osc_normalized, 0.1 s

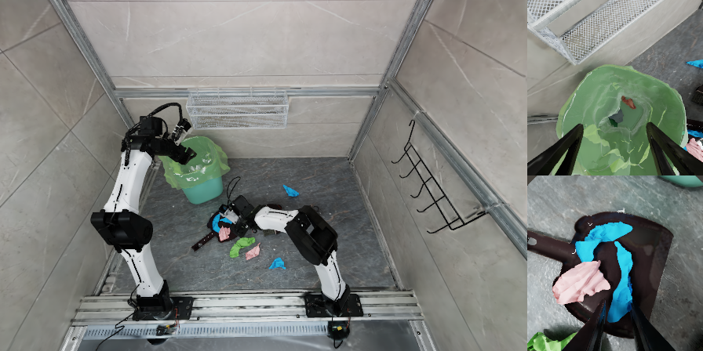R 309 65 26, 25 44 -86, 87 -50 0, 31. L 517 258 309, 66 -29 -70, -57 -80 -20, 86. Camera -121 -51 902, 64 -1 -77, -1 -100 0

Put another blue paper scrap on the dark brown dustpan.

[0.009, -0.021, 0.024, 0.000, 0.000, 0.000, 0.35, -0.075, -0.040, 0.005, 0.000, 0.009, -0.003, -0.80]
